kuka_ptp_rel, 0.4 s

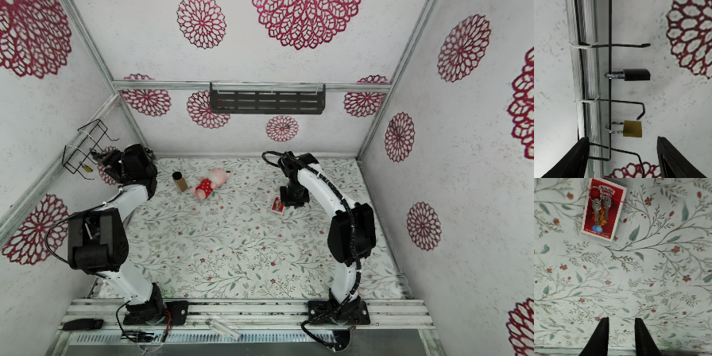R joints 23 108 99 -80 -1 23, 332 -159 160, 6 2 -100, 1 -100 -2, 23. L joints 7 100 68 31 -71 90, 408 515 309, 21 98 0, 0 0 -100, 61. Camera -135 -57 878, 65 -1 -76, 0 -100 1

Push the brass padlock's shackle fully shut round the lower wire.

R: GRIP(21.9)
L: PTP_REL {A1 2.37, A2 -0.31, A3 -0.22, A4 0.31, A5 4.29, A6 0.31}
L: GRIP(62.0)
